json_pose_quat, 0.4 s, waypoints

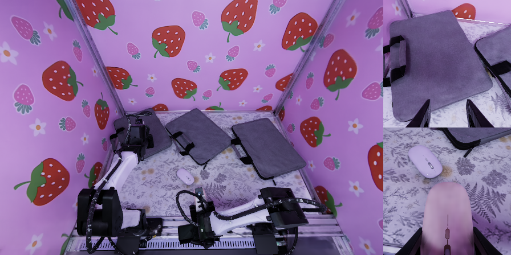R 83 23 81, 72 6 -69, 15 -99 8, 58. L 385 313 175, 74 13 -66, 17 -99 -1, 44. Camera -123 63 879, 64 0 -77, -1 -100 -1
{"right": {"position": [0.083, 0.023, 0.081], "rotation": [0.006, 0.916, 0.086, 0.392], "gripper": 0.058}, "left": {"position": [0.385, 0.313, 0.175], "rotation": [0.037, -0.908, -0.076, -0.409], "gripper": 0.044}}

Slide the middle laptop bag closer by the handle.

{"right": {"position": [0.119, 0.000, 0.117], "rotation": [-0.033, 0.909, 0.091, 0.405], "gripper": 0.052}, "left": {"position": [0.398, 0.275, 0.161], "rotation": [0.051, -0.907, -0.113, -0.401], "gripper": 0.045}}
